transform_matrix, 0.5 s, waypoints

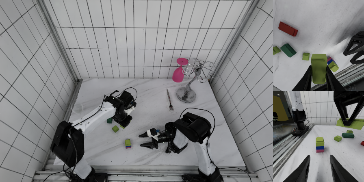R 200 22 59, -12 99 -10, 99 12 -1, 50. L 280 123 127, 12 -12 -98, -59 -81 3, 31. Camera -119 47 893, 64 1 -76, 1 -100 0
right matrix: 0.003 0.993 -0.122 0.200 0.101 0.121 0.988 0.022 0.995 -0.015 -0.100 0.059; gripper: 0.050
left matrix: 0.801 -0.585 0.124 0.280 -0.573 -0.810 -0.122 0.123 0.172 0.027 -0.985 0.127; gripper: 0.031

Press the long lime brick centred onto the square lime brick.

right matrix: 0.004 0.992 -0.126 0.199 0.100 0.125 0.987 0.022 0.995 -0.016 -0.099 0.059
left matrix: 0.977 0.140 0.162 0.217 0.139 -0.990 0.017 0.124 0.162 0.006 -0.987 0.134; gripper: 0.000
